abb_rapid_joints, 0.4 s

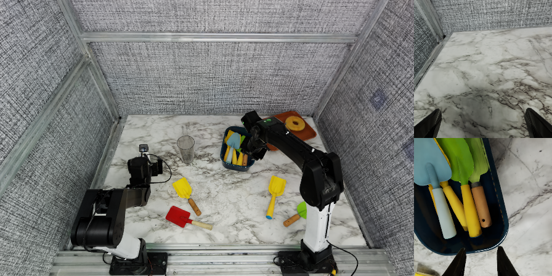R joints 24 115 101 -63 1 55, 398 -130 118, 20 6 -98, -50 -85 -15, 33. L joints 0 88 25 39 -9 3, 394 325 95, 90 14 -42, 11 -99 -11, 91. Camera -124 66 883, 63 -1 -78, -1 -100 1
T_ROB_R: MoveAbsJ [24.2,115.4,100.5,-62.9,1.1,55.4], vmax, fine, tool0;
T_ROB_R: g_MoveTo 33.4;
T_ROB_L: MoveAbsJ [0.0,88.4,25.3,38.6,-8.9,3.0], vmax, fine, tool0;
T_ROB_L: g_MoveTo 91.4;

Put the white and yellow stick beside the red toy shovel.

T_ROB_R: MoveAbsJ [25.9,134.1,138.6,-82.2,-1.1,50.0], vmax, fine, tool0;
T_ROB_R: g_MoveTo 34.0;
